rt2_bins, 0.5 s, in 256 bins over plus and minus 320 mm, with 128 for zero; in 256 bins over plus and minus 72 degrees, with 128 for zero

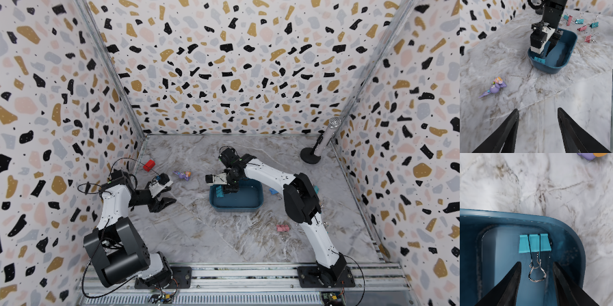R 361 79 48, 9 34 -94, 99 6 11, 44. L 265 296 153, 39 -70 -59, -87 -49 0, 60. Camera -123 74 891, 64 -2 -77, -1 -100 2

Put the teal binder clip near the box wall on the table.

0 128 128 127 128 128 128 255 128 128 128 128 128 128 87
